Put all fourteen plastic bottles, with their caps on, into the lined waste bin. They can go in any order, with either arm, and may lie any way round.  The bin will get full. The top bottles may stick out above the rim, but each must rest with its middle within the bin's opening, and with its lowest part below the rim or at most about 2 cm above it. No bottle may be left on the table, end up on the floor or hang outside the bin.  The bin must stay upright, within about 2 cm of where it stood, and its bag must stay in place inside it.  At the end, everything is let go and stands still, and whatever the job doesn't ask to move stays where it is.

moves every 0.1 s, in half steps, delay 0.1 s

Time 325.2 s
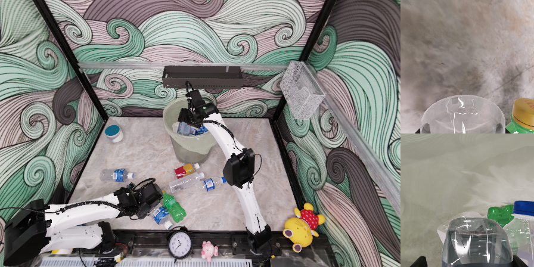C549 R481665414459575552588547501070 L445712325506593537570470564059

L498504496498500501504
L498504496
L498504496
L498504496
L498504496
L498504496
L498504496
R511470495506496498500 L500490496
R520442492510494498500 L500476494
R525412477520482492500 L501458497
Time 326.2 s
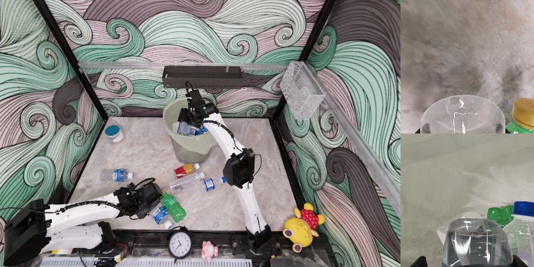C549 R481665414460575552589546502070 L445712325506593536570470564059

R528382463530472488500 L504442498501500497500
R526370448534464484518 L508422510507500495500
R526370442537460480518 L511410517510500494500
R529392439533456476510 L510406524510500494500
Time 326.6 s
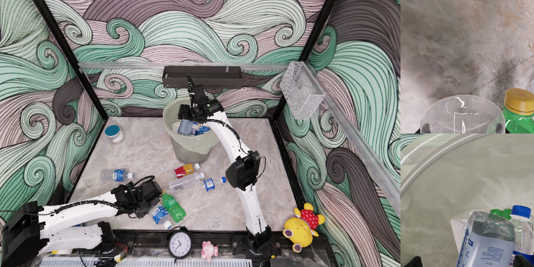C549 R483651410457570557590541517083 L445707324507594534571471565059

R533418437529456471500 L509408527511502495500
R542440433524454469500 L507410532511502495500
R548446426521454468500 L505412533513502495500
R560452424519456468500 L506412536513504495500
